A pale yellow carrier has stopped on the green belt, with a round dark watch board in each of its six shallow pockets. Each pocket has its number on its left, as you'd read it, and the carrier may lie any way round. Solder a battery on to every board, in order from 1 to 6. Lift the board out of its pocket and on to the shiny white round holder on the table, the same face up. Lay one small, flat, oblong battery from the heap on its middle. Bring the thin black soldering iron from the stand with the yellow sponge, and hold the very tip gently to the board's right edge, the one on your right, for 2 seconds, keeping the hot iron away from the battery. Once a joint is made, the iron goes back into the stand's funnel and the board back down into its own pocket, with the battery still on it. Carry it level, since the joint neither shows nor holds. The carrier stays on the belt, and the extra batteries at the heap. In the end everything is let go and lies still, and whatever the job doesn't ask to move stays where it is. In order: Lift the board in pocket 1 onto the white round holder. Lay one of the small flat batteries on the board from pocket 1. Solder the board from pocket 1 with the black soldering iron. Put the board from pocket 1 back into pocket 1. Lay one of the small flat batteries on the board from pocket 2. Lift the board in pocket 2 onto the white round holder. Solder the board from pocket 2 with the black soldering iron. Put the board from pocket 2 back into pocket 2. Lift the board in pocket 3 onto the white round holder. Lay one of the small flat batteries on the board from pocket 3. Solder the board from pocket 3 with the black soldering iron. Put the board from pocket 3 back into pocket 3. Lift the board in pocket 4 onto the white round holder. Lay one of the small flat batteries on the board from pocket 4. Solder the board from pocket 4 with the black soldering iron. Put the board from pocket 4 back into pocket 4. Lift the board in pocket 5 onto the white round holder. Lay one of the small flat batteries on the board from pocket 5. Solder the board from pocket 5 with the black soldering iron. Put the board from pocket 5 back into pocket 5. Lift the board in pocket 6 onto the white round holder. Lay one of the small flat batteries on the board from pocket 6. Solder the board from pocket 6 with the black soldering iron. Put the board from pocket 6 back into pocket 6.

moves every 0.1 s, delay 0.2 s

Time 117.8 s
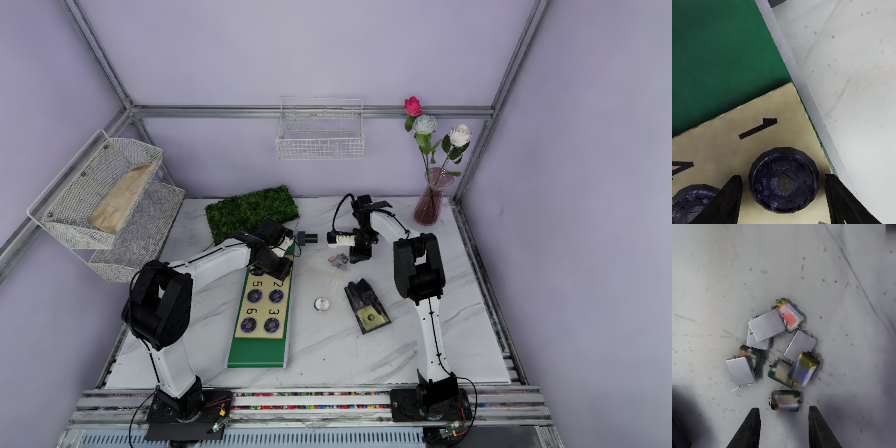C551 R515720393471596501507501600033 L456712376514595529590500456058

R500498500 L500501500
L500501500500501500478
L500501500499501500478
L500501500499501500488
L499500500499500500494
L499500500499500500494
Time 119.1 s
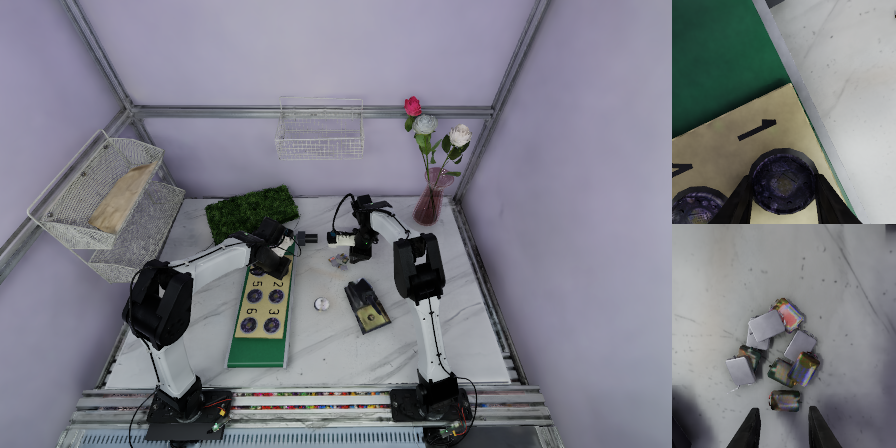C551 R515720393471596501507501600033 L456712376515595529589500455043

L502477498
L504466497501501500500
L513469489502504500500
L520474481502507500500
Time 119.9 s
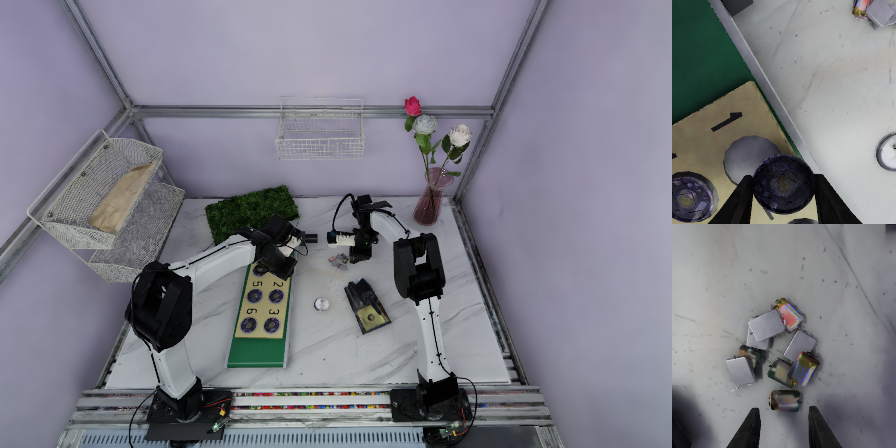C551 R515720393471596501507501600033 L463707371515596525585500448043

L532493469504512498500
L532493471504511498500
L522490481505507497500
R499503500 L522489485505507497500
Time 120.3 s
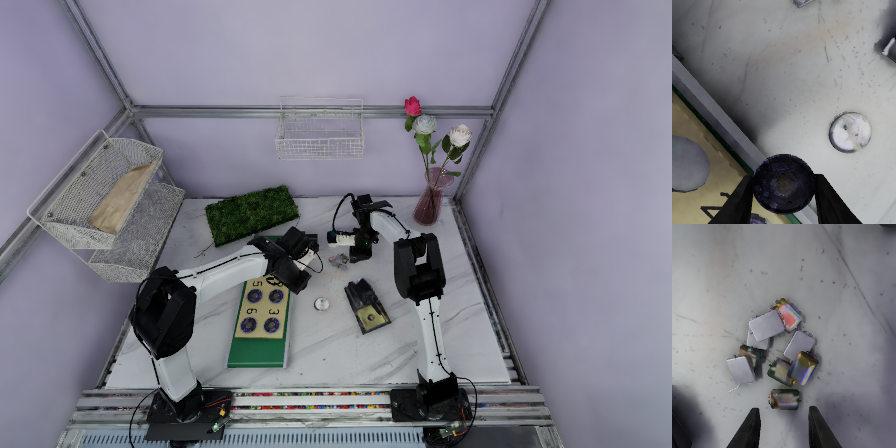C551 R515719393471596501507501600033 L474708361518596521577500436043

R499505500 L519490486505506496500
R499506500 L519491485504506497500
R500505501 L518492486504505497500
R499507501 L515493489504504497500
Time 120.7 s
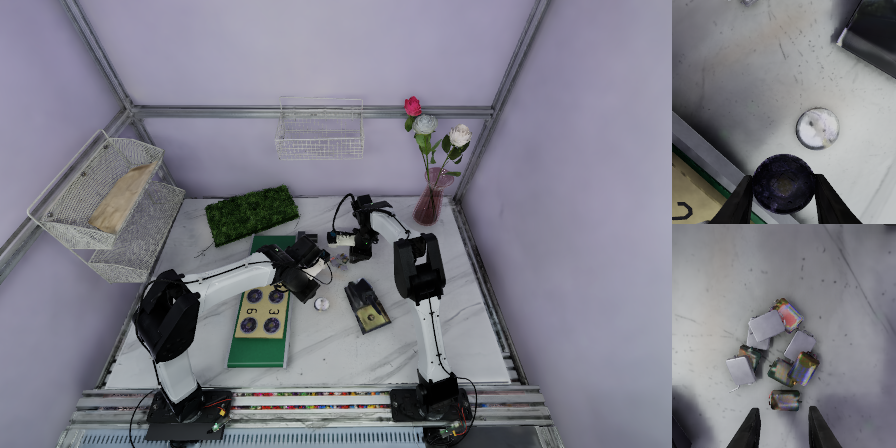C551 R515720393471596501507501600033 L481708355520596520571499430043

R499508501 L511496493504503497500
R499509501 L509498493503502497500
R499510501 L508499493503502498500
R499509501 L507498494503502498500
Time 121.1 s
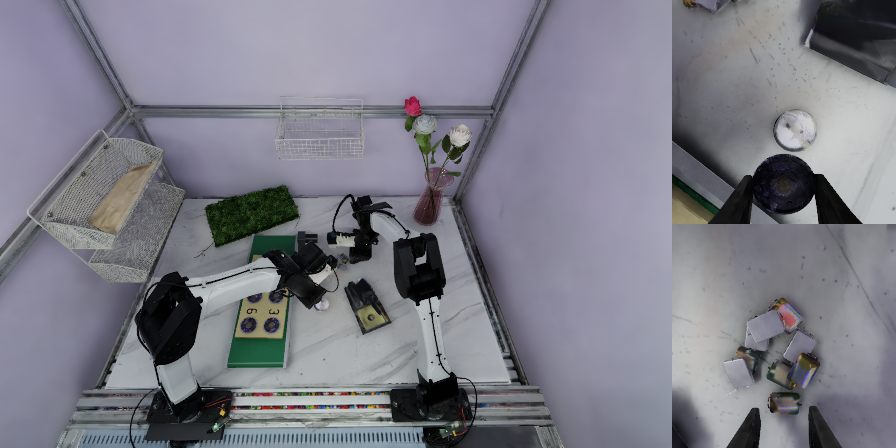C551 R515721393471596502507501600033 L485708352522596520567499426043

R499511500 L506500496503501498500
R499512499 L504503498503500498500
R499513499 L502505498
R499512499 L502503498
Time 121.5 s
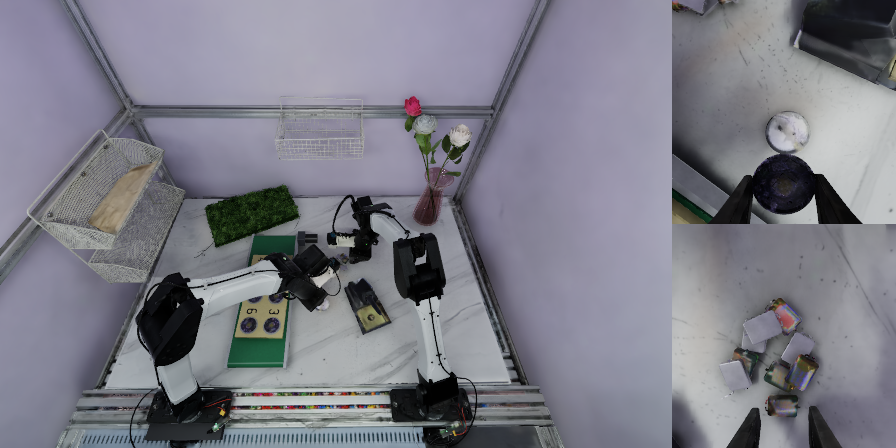C551 R515721393471596502507500600033 L486709351523595520566499425043

R499511499 L503501498
R499510499 L503499499
R499510499 L503499499
R499510499 L502499498
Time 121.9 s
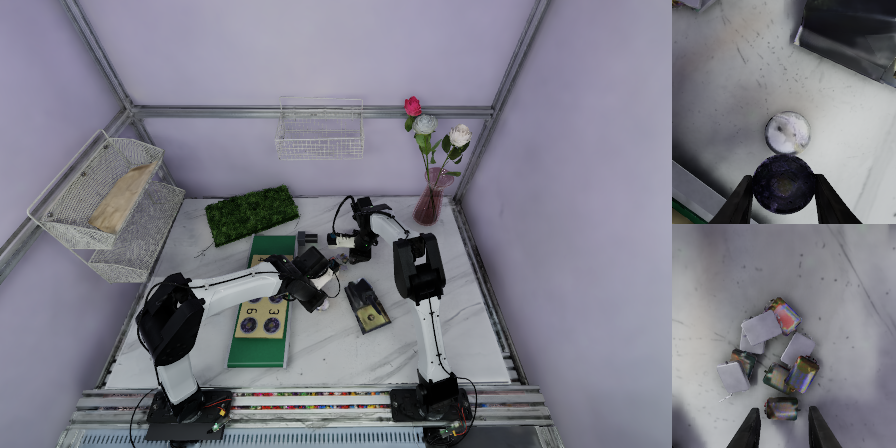C551 R515722394471596503507499600033 L486711351524595520566499425043

R499510498 L502499498
R499509498 L501499498
R500509498 L501497500
R500508498 L501496501
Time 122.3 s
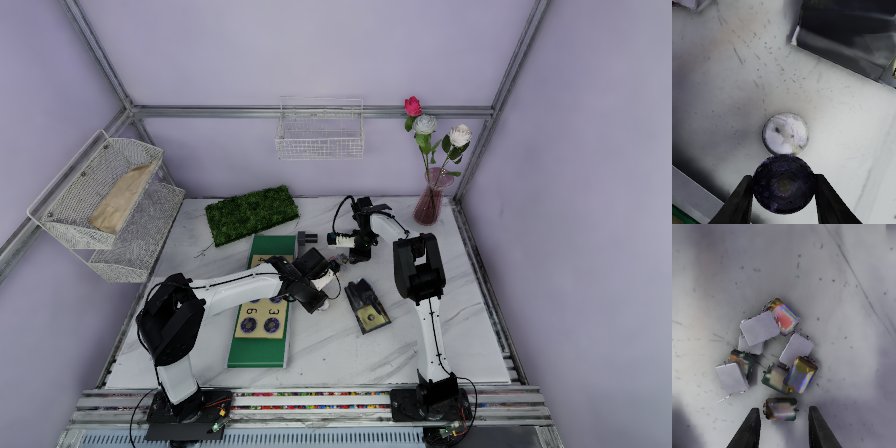C551 R515722394471596503508499600033 L487711350524595520566499424043

R500505499 L500495502
L500495501
L500495501
L500495500
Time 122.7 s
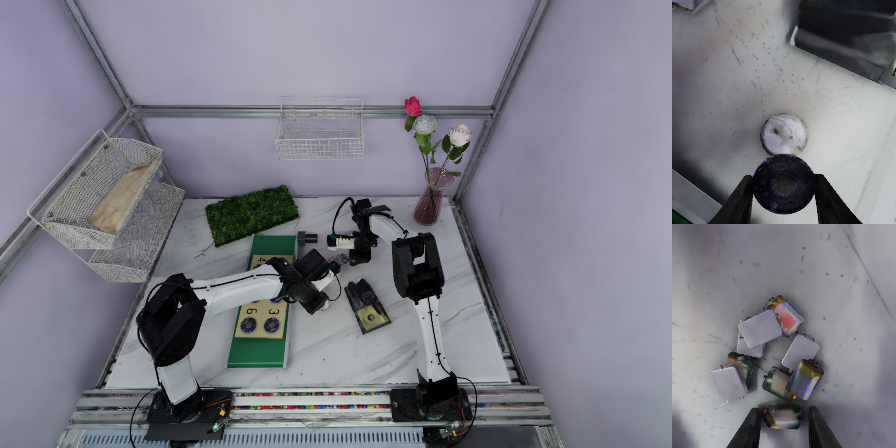C551 R515724393471596502508501600033 L487712350524595521566500425043

L500495500
L500497500
hold
hold
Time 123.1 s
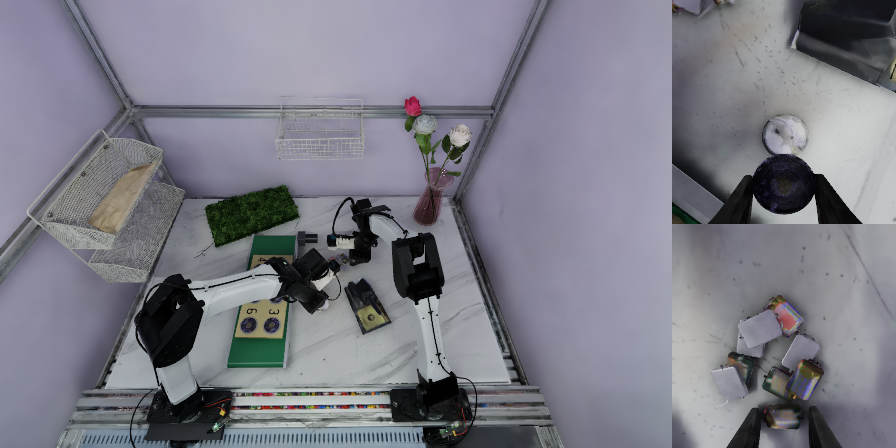C551 R515724393471596502508501600033 L487710350525594522566500425043

hold
L502505502
L505509504
L508515507
L511520509
L511523510
L510518508
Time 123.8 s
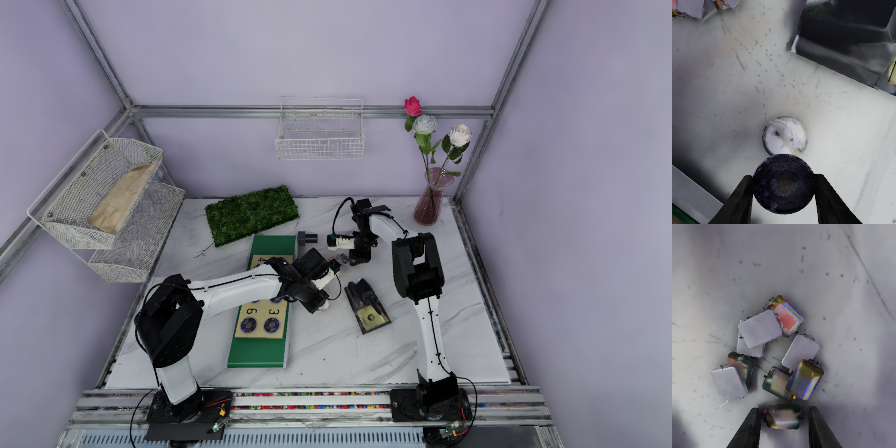C551 R515724393471596502508501600033 L488711351525594522566500425043

L509513508
L509511508
L508513507
L506516505
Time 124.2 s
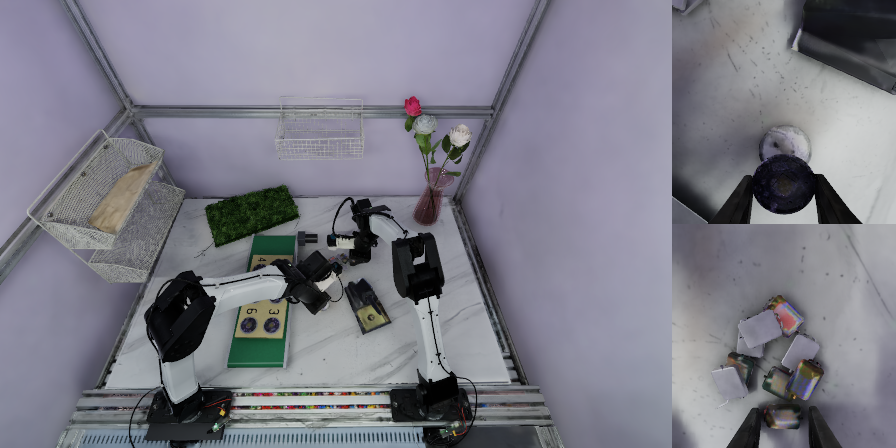C551 R515724393471596502508501600033 L489715352524595522566500425043

L505517504
R500502499 L504518503
R500502499 L502519502
R500502499 L501518501
